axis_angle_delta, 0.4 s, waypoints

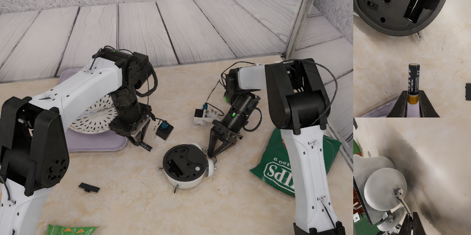R 327 -174 21, -44 61 -66, 34 -57 -75, 5. L 360 28 88, -10 -11 -99, -79 62 2, 14. Camera -123 0 718, 65 -10 -75, -16 -99 0

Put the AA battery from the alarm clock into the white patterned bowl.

right gripper: 0.0
left position: 4.2 3.4 2.9; rotation: -0.33 -0.05 0.94 23.1; gripper: 1.0
